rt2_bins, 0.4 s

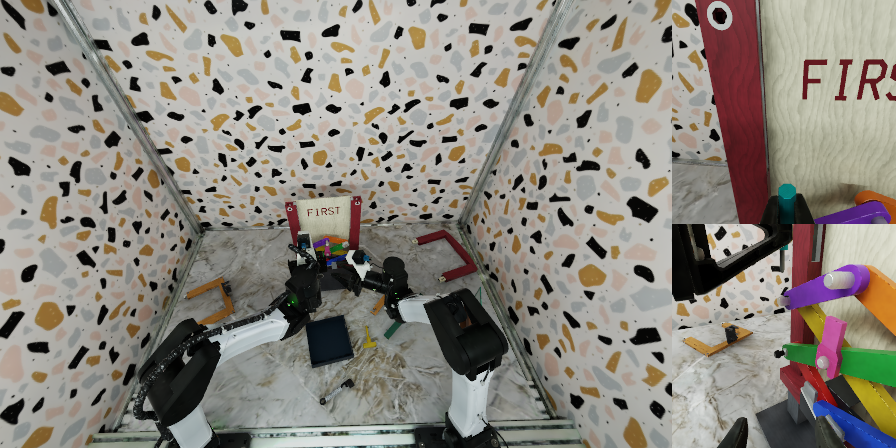R 417 -26 168, 41 91 -6, 91 -41 1, 39. L 448 61 265, 100 10 1, 10 -100 1, 8. Camera -43 -27 865, 68 0 -73, -2 -100 -2

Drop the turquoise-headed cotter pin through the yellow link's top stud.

0 128 128 128 128 128 128 147 128 128 128 128 129 128 255
